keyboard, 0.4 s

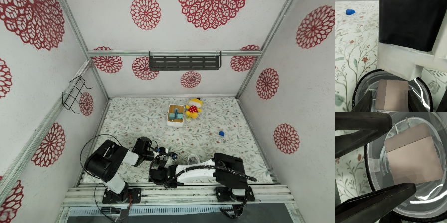R -25 858 265, -19 84 52, 86 39 -32, 0. L -1 833 319, 92 39 -1, -1 0 -100, 44. Camera 879, 0 77 64, 100 0 0

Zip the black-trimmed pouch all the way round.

R> d9 r2 s5 k5 e3 j6
